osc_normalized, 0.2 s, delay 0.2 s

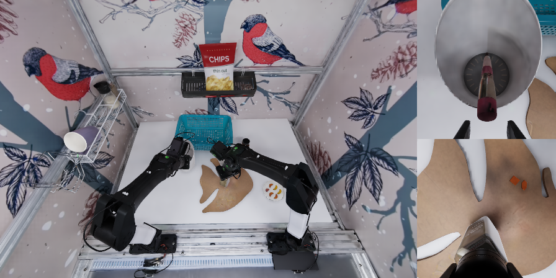R 284 -29 115, 18 6 -98, 40 -92 2, 42. L 342 193 155, 57 -2 -82, -4 -100 0, 33. Camera -118 60 891, 63 -1 -77, -1 -100 0

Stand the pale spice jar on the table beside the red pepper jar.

[0.161, -0.269, 0.007, 0.006, -0.010, -0.006, 1.00, 0.000, 0.000, 0.000, 0.000, 0.000, 0.000, 0.24]
